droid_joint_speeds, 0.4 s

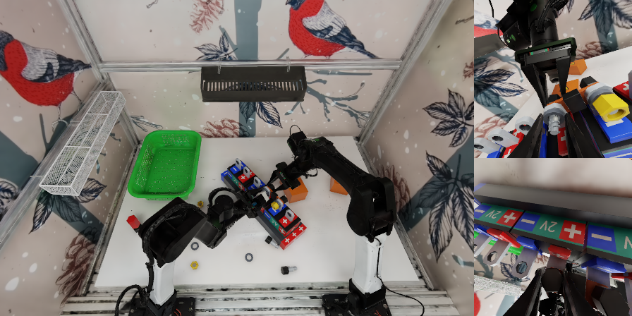R joints 20 118 104 -67 -40 72, 366 -65 140, -12 64 -76, -80 -52 -31, 26. L joints -39 110 37 72 15 32, 342 -30 141, 59 -80 -3, -70 -50 -51, 29. Camera -111 72 887, 64 -1 -77, -2 -100 0

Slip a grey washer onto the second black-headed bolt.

[0.00, 0.00, -0.01, 0.01, 0.00, 0.01, 1.00, 0.01, 0.00, 0.01, 0.00, 0.03, 0.01, 0.54]
